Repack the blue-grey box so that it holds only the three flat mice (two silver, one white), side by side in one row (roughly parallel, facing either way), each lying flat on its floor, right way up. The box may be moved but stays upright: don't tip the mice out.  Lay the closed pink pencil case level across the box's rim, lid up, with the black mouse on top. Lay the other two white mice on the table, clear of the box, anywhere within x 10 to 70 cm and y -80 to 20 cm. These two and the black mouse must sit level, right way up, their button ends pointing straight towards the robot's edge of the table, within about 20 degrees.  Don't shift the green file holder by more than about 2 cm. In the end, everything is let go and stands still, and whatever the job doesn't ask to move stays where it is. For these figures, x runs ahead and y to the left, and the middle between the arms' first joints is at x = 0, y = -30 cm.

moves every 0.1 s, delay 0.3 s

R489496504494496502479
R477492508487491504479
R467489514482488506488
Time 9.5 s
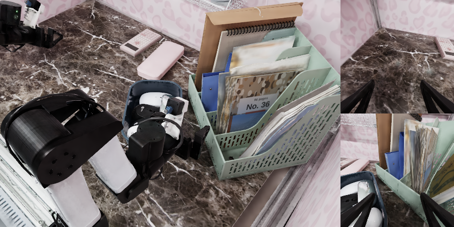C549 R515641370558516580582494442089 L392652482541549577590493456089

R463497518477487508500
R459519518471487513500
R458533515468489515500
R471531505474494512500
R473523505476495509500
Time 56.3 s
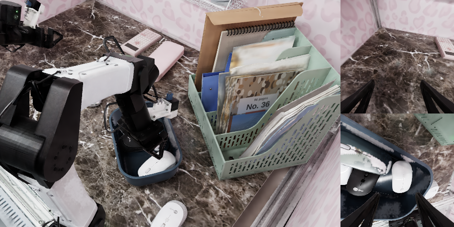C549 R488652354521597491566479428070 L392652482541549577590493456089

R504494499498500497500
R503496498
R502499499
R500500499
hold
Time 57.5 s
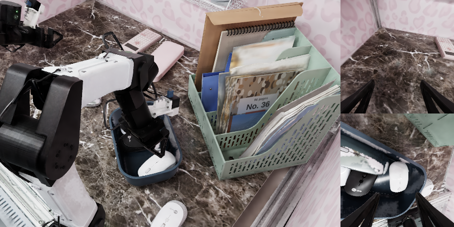C549 R489650354524596488565475428070 L392652482541549577590493456089

R508522497500496500500
R506521498
R506519498
R505514499
R504512498
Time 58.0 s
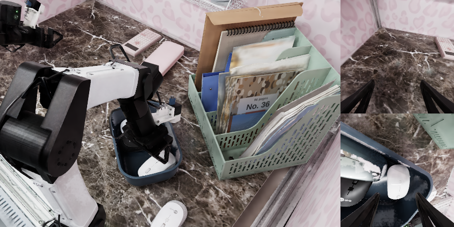C549 R492657353524596488568475431070 L392652482541549577590493456089

R503513497
R503514495
R504515495
R504514495
R502511496
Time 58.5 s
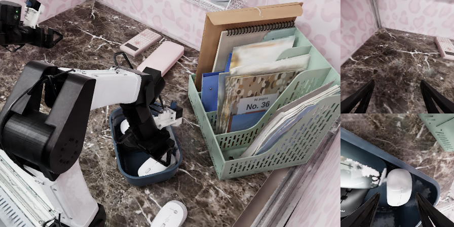C549 R493661353525596490569475432070 L392652482541549577590493456089

R501508496
R501506496
R500506496
R500506495
R500505496
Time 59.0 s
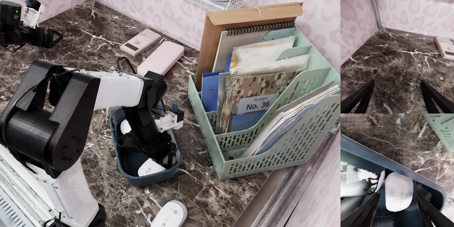C549 R494663353525596490568475431070 L392652482541549577590493456089

R501503497
hold
hold
hold
R499500500500501500475
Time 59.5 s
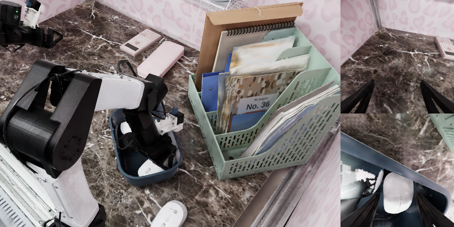C549 R494664352524596489569475432070 L392652482541549577590493456089

R499500500500501500475
R499500500500501500487
R499500500500500500489
R499500500500500500489
R499500500500500500489
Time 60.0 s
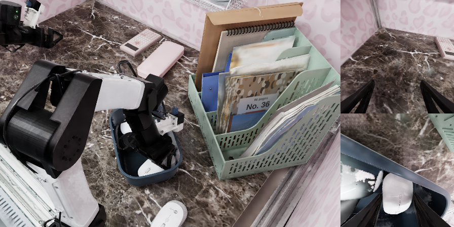C549 R494665352525596489569475432057 L392652482541549577590493456089

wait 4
R499489501
R499477502
R499455502
R499435502
R486438506
R471452506500499500490
R464471502497499502490
R462483503497500502490
R462488507
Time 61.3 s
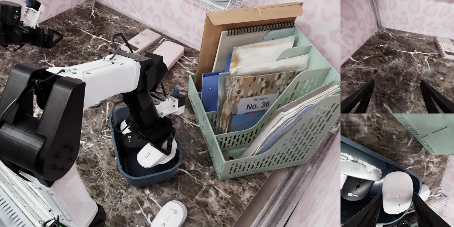C549 R493649355526596491569476432057 L392652482541549577590493456089

R459491511501501501490
R457493514
R458494515501502501490
R458494516
R457494516501502502490
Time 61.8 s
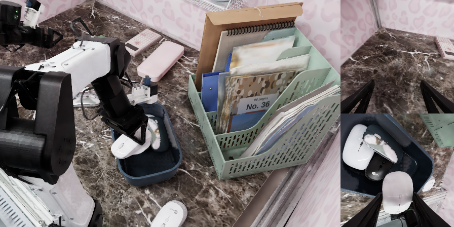C549 R476645358525596490573474437057 L392652482541549577590493456089

R457494515501502502490
R457494514
R458500514501502502490
R458505513
R459509512500502502490
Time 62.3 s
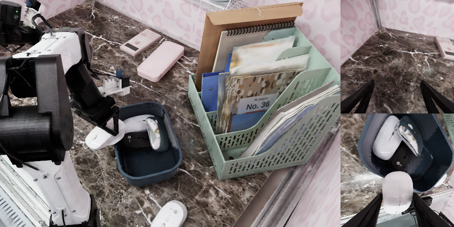C549 R457645365526596491575474439057 L392652482541549577590493456089

R461514514
R464518515502502502490
R468519515502501502490
R477512512503501502490
R485511511503502503490
